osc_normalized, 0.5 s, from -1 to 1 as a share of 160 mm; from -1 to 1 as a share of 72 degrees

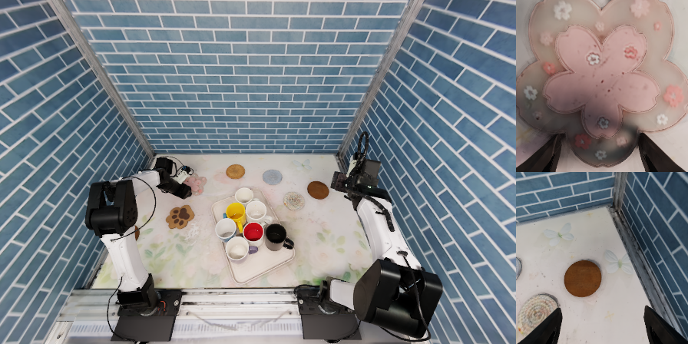R 380 -417 221, 72 -21 -66, -28 -96 0, 74. L 465 311 14, 31 -15 -94, -42 -91 0, 73. Camera -56 -60 801, 64 -1 -77, -1 -100 1

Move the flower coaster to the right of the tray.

[0.002, -0.002, 0.008, -0.002, -0.004, -0.001, -0.57, -0.003, -0.001, 0.026, 0.001, 0.002, 0.001, -0.25]
